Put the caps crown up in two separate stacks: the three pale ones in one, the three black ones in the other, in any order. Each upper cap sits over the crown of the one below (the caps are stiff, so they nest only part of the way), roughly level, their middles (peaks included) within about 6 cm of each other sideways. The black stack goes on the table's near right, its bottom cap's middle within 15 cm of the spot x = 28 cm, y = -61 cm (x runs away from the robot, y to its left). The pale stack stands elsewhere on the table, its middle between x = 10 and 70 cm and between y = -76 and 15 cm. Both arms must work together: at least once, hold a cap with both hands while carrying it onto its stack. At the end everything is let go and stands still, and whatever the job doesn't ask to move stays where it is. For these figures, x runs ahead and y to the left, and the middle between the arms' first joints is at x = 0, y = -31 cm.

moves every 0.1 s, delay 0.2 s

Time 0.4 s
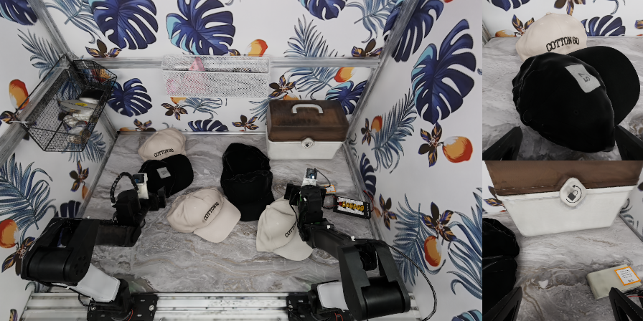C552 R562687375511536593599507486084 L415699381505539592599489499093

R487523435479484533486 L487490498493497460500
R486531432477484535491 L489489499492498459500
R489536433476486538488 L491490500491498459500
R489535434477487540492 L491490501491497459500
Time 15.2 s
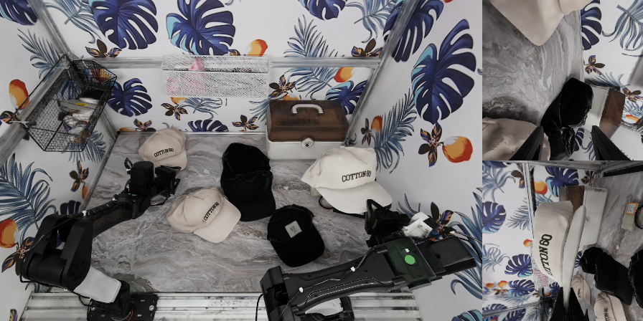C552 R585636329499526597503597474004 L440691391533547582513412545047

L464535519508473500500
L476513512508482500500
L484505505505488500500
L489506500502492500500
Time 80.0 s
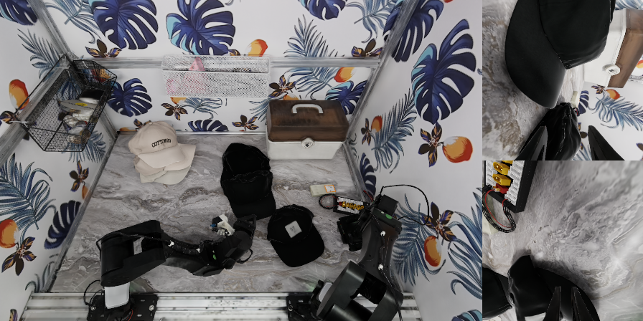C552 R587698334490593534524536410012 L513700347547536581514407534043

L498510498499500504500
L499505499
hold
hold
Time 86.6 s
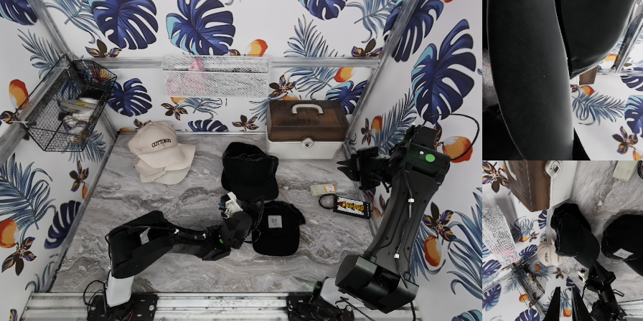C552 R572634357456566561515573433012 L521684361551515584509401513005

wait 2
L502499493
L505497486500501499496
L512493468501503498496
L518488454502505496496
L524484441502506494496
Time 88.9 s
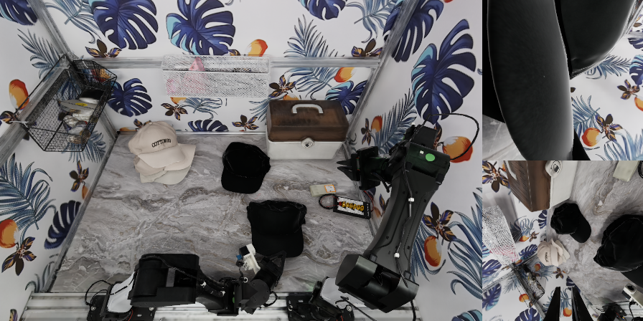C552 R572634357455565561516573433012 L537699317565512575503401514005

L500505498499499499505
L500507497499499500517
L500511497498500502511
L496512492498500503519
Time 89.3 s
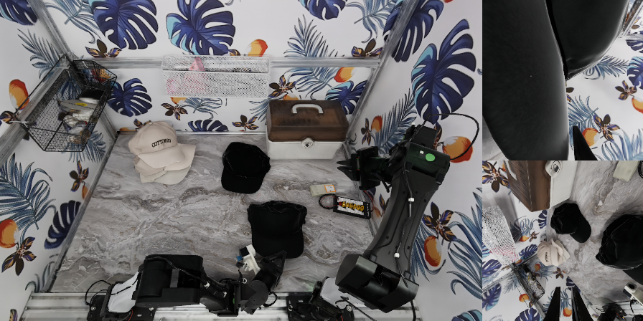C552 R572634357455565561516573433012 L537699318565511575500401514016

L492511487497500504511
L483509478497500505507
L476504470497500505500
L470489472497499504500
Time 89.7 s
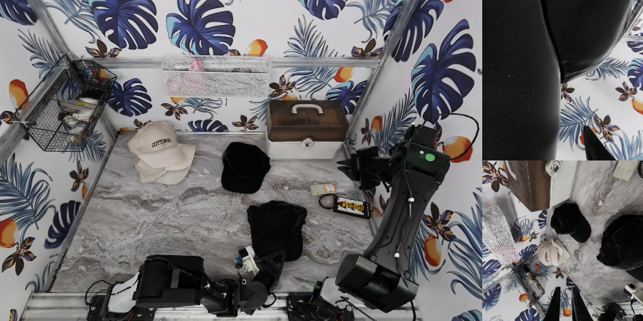C552 R572634357455565561516573433012 L535702316565513575501401516034

L467474480497498502500
L461467506498498503500
L456469526498499506500
L453482547498500510500
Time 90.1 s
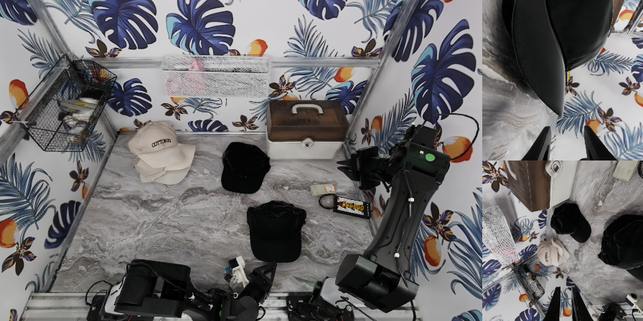C552 R572634357455566561516573433012 L526696308566516573504402519035

L455491557497503512500
L459504559497506515500
L463512557496510516500
L468518554496512515500
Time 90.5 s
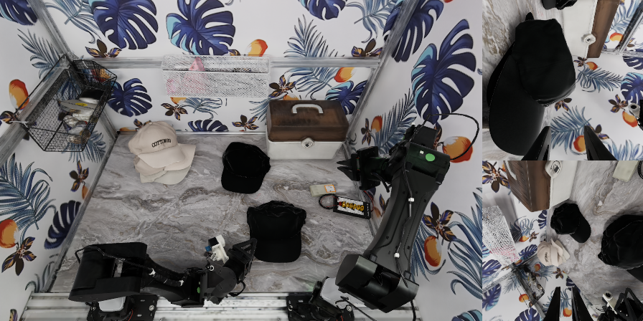C552 R572634357456566561516573433012 L509689329560521577507403522035

L471521552496514514500
L475524551496515512500
L478525551496516511500
L487531548496516509500
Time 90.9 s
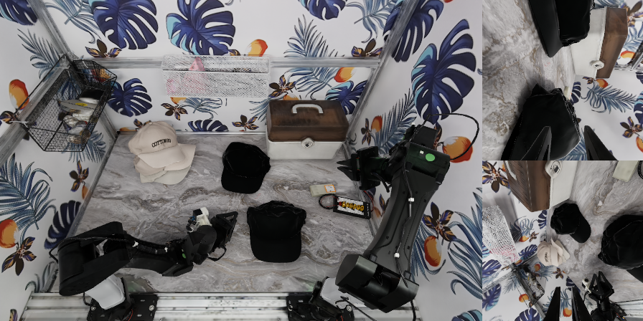C552 R572634357456566561516573433012 L494693353558530575517405525035

L496532547497515508500
L508525533499514505500
L513516522500512502500
L514505508502510500500
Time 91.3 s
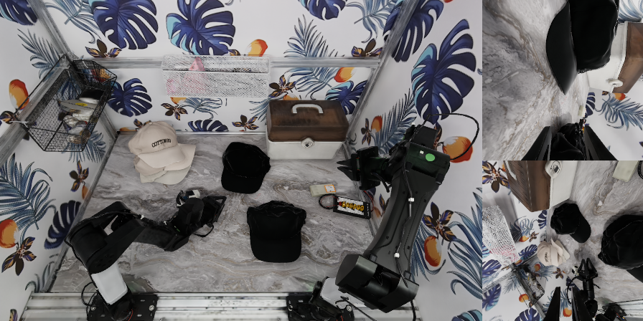C552 R572634357456566561516573433012 L486705371559541570527409530035

L512498502502507499500
L509496500502505500500
L506496501502503500500
L505496501501503500500
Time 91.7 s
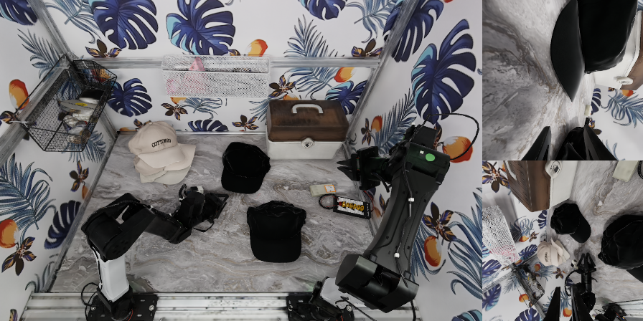C552 R572634357456566561516573433012 L489707373564540566529409528035

L505497501
L504498501
L502500501
L500502500
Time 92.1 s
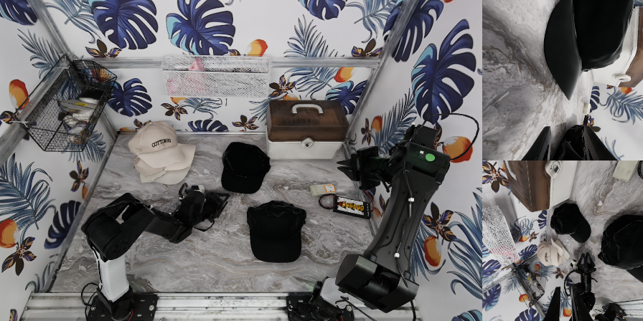C552 R572634357456566561516573433012 L490706373565539565529408526035

L499503499
L499503499
L499503499
L499502500
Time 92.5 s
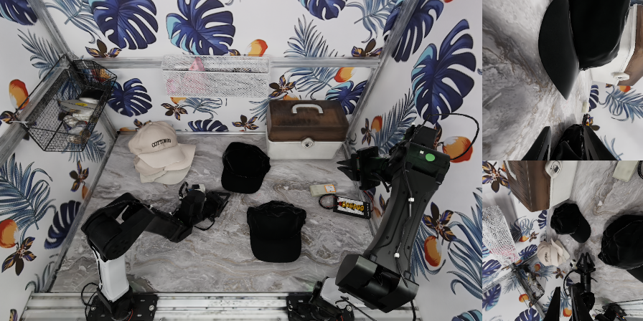C552 R572634357456566561516573433012 L490705373566539565529408526035

hold
hold
hold
hold
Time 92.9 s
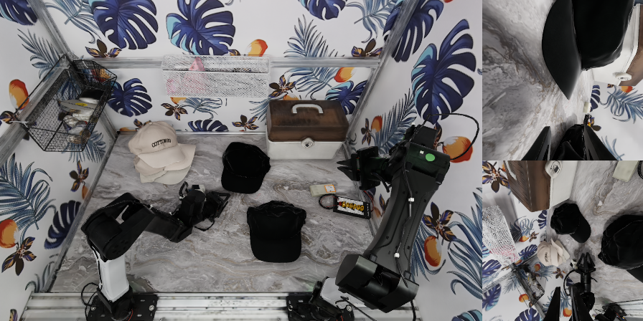C552 R572634357456566561516573433012 L490706373565540564530408527035

hold
L503503503
L506506506
L513512513
L518515519
L522514523
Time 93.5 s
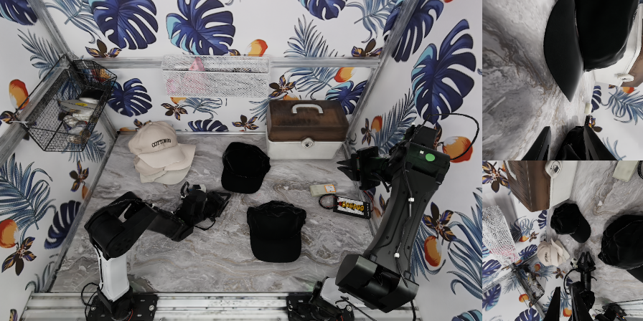C552 R572634357456566561516573433012 L491709375565541564530409528035

L524511523
L524504521
L522505518
L516506512
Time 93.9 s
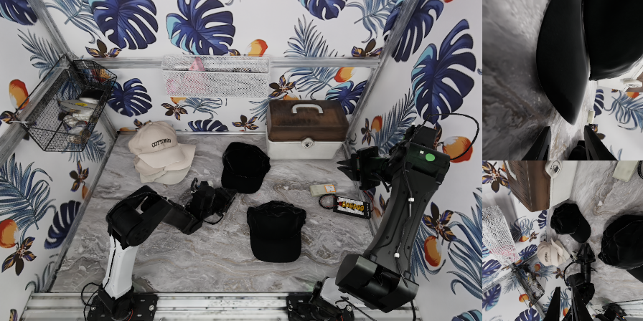C552 R572634357456566561516573433012 L499712384566539565529408526035

L512507507
L506508501499500501489
L503509497499500501489
L501508495499500501482
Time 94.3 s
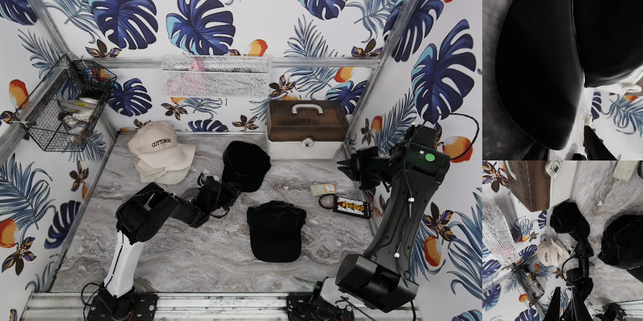C552 R572634357456566561516573433012 L503713389566538565529408526031

L500505494500500500488
L500500495504500495490
L500496494507499491493
L500488496510499488492
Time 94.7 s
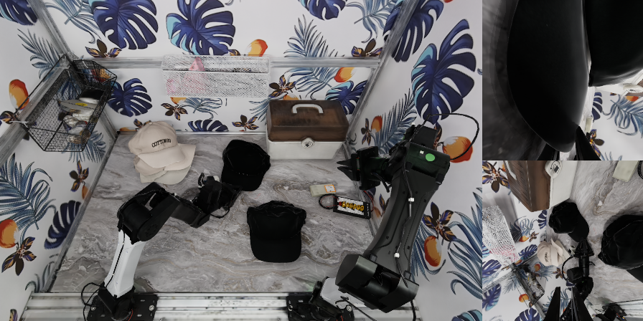C552 R572634357456566561516573433012 L502713389566537565527407525016

L500483497510499486494
L500476498508500489495
L501475498505500493500
L501461493502500495493
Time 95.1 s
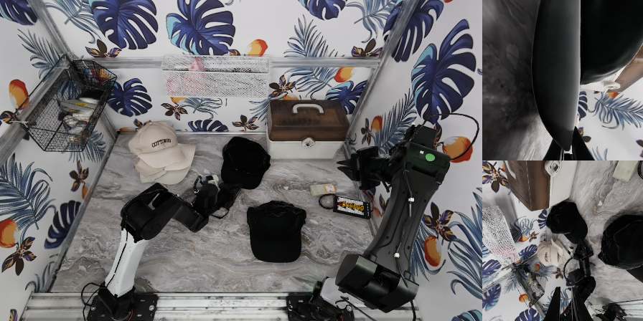C552 R572634357456566561516573433012 L503707389569521569515402514008

L501443489502498495493
L500434471502495494495
L499439454502492494500
L504452436504489493500
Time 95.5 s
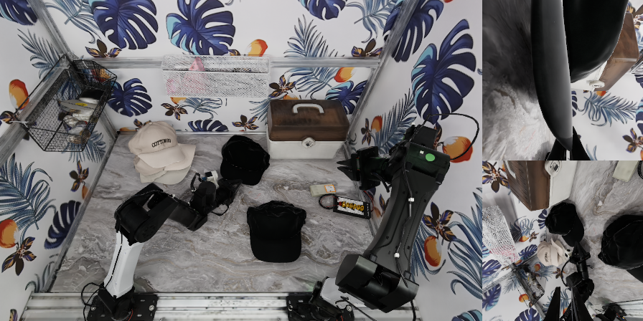C552 R572634357456566561516573433012 L502695388569517571512402512005

L506462429505486491500
L509466430507484490496
L510463435509483488496
L515456441512483487496
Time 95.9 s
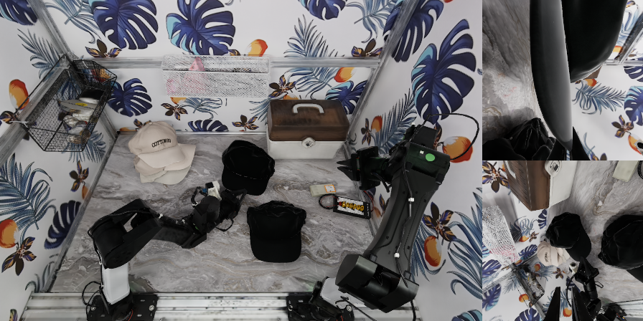C552 R572634357456566561516573433012 L508688366566516573512401511005

L518453444512484486496
L523457446512485487496
L528462447511486489496
L532476447509486493496
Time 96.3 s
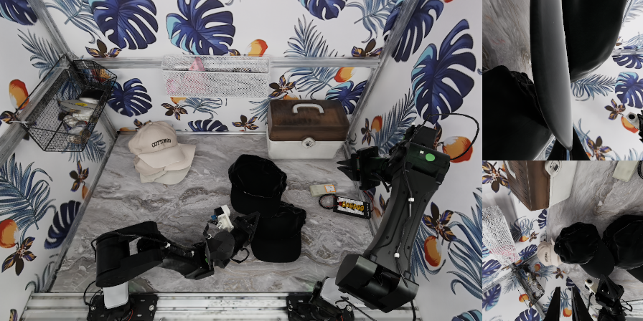C552 R572634357456566561516573433012 L520680340562504579505400501005

L532487446507487496496
L530497449505487498496
L528505452504488500496
L518510465503490501496
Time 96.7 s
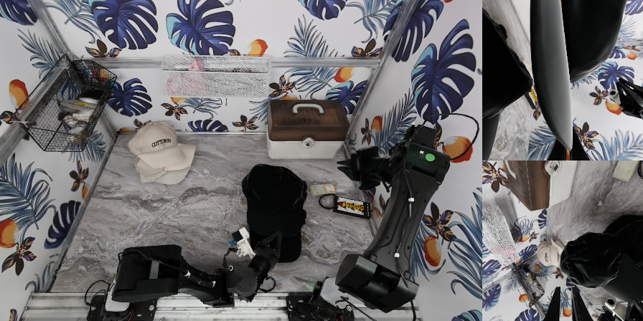C552 R572634357456566561516573433012 L535676320557494582500400492005

L509511477502491501496
L500505490501493500496
L496499498501495499496
L496495500500497499496
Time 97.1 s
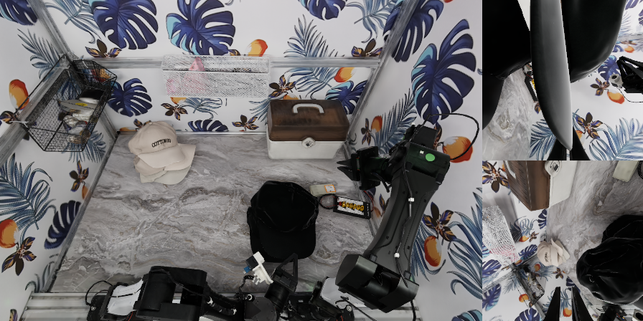C552 R572634357456566561516573433012 L542681309551492586502401489005

L497496498
L498497498
L499497498
L499497498
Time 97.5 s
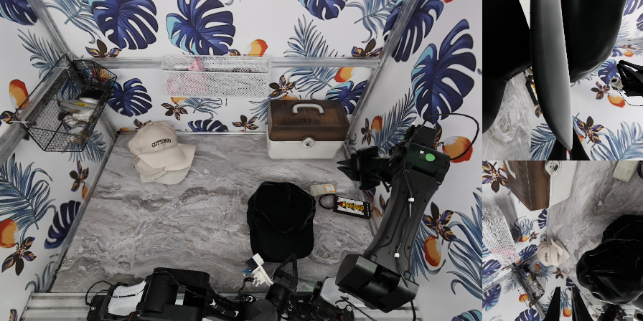C552 R572634357456566561516573433012 L541680310549492587502401489005

L500497498
L500497499
L500497500
L500497500
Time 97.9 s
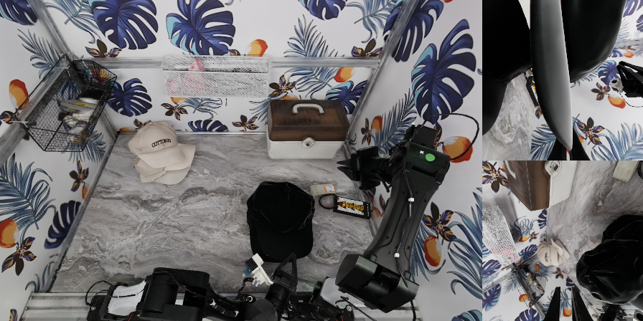C552 R572634357456566561516573433012 L541680310548492587502401489005

L500497499
L500497500
L500497500
L500497500
L500497500
L500497500
L500497500
L500497499
L500497500
L500498500
L500498499
L500498500
L500498500
L500498500
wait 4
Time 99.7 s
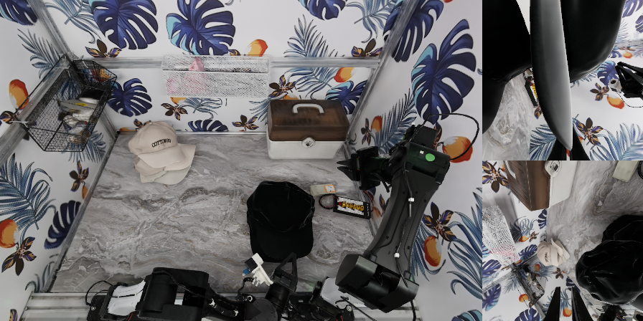C552 R572634357456566561516573433012 L541680310548492587502401489005

L501503499499499498496
L502505499498498497496
L503513499497496495496
L503525499495495494496
L502539499496496496496
L501551499497497500496
L499550499498498502496
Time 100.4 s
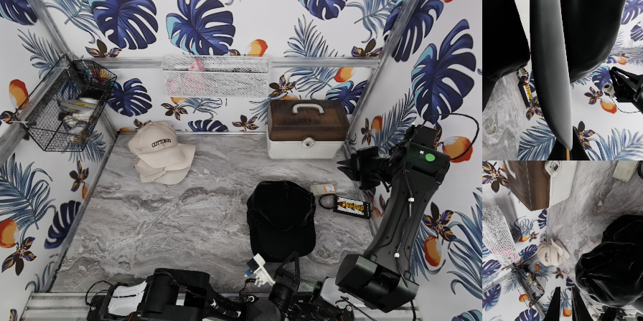C552 R572634357456566561516573433012 L542679310544490589493401492005

L499543499
L499533499
L499528499
L499525499499499501514
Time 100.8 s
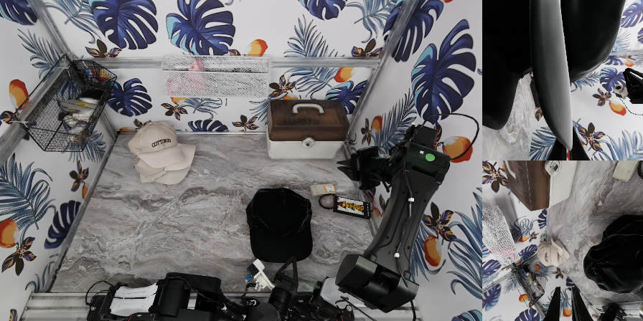C552 R572634357456566561516573433012 L542688310543491590495400493005

L499523499499499501505
L499524499498499502517
L499526499498499504511
L496527494497499505519
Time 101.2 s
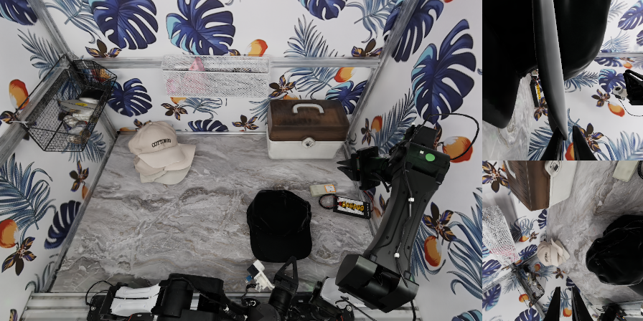C552 R572634357456566561516573433012 L542688310543491590492401494015

L494527489497499506511
L488523478496499507507
L483519471496499507500
L477508467497499506500
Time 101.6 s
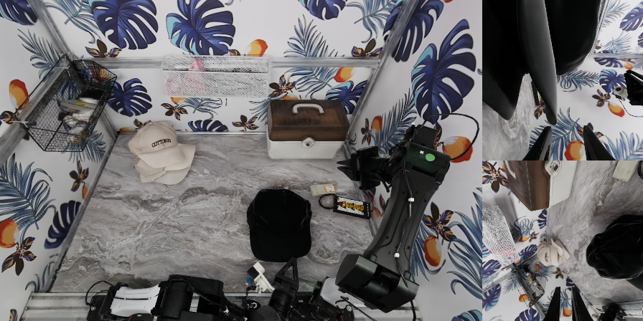C552 R572634357456566561516573433012 L542690307544493590492400496034

L473495467497498504500
L465484479498499504500
L459477490498500504500
L462481502499500504500
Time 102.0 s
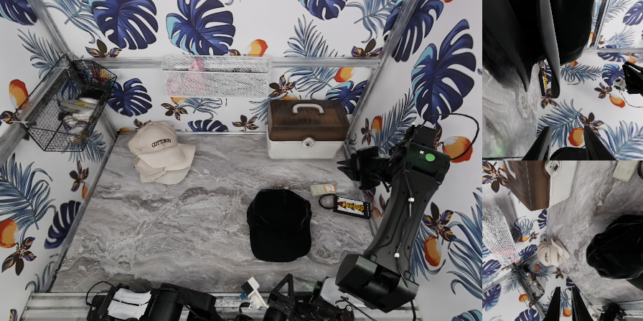C552 R572634357456566561516573433012 L535687295547497588495400499035

L470488507499500504500
L482504506500499505500
L490515504501499507500
L496519502501499507500
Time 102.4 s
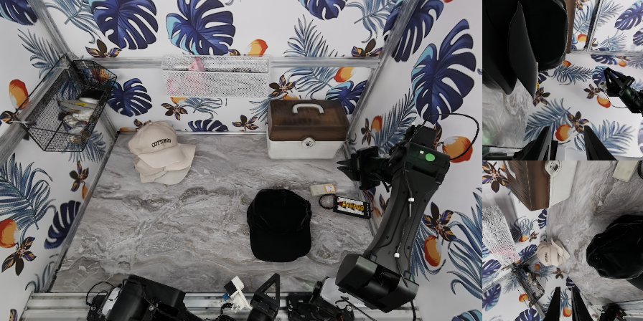C552 R572634357456566561516573433012 L525676295548498588493400501035

L496518502501499506500
L497517502501499506500
L496516502501499505500
L497515502501499504500
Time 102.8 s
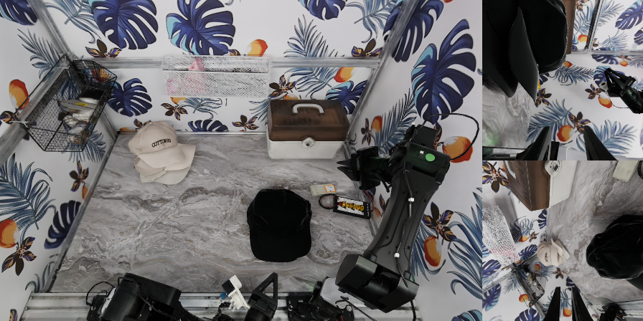C552 R572634357456566561516573433012 L525677295548498588495400501035

L498512501500499503500
L499510501
L500508501
L500506501
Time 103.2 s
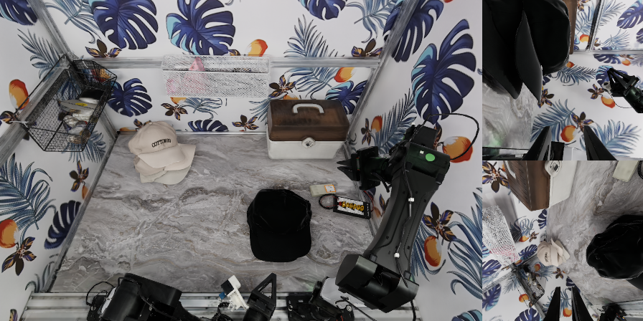C552 R572634357456566561516573433012 L524679295548499587497400500035

L500504501
hold
hold
hold
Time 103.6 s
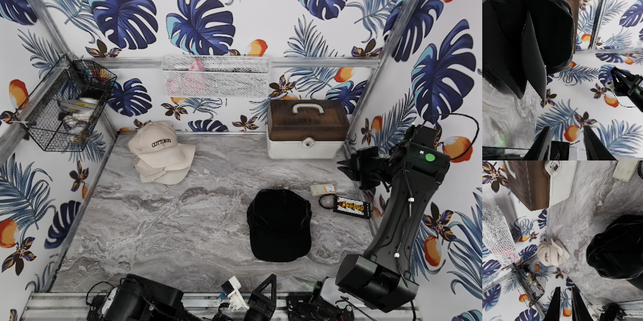C552 R572634357456566561516573433012 L525681295548500587499400500035

R500500500500500500540 L500499500500500500540
R500500500500500500540 L500499500500500500540
R500500500500500500540 L500499500500500500526
R500500500500500500530 L500499500500500500507
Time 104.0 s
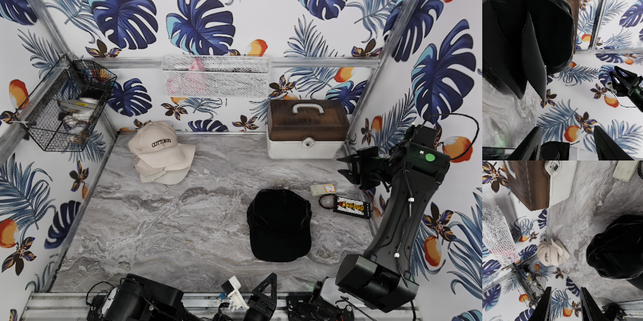C552 R572634357456566561516573433050 L525681295548500588499400500074

R500500500500500500521
R500500500500500500506
hold
hold
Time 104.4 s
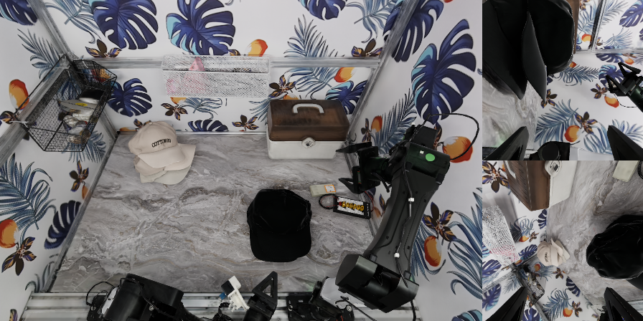C552 R572634357456566561516573433080 L525681295548500588499400500080

hold
hold
hold
hold
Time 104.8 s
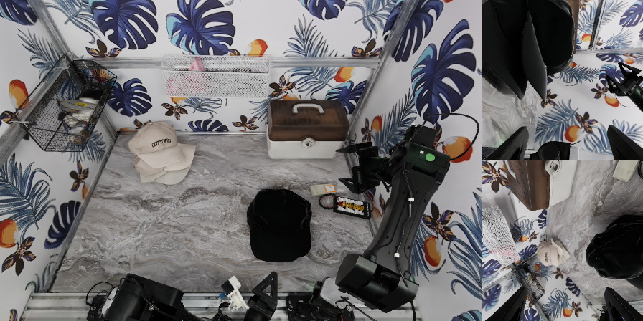C552 R572634357456566561516573433080 L525681295548500588499400500080

hold
hold
hold
hold
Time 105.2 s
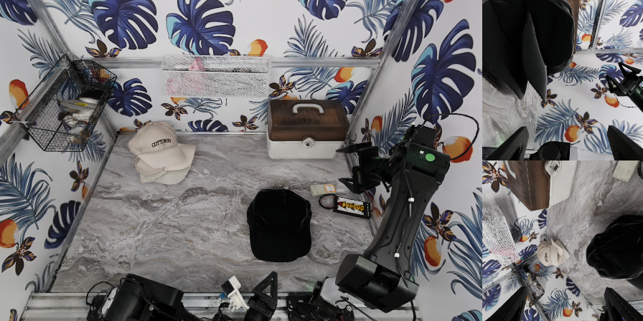C552 R572634357456566561516573433080 L525681295548500588499400500080

hold
hold
hold
hold
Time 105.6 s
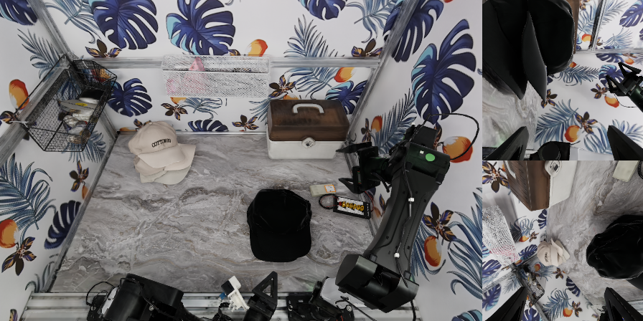C552 R572634357456566561516573433080 L525681295548500588499400500080

done
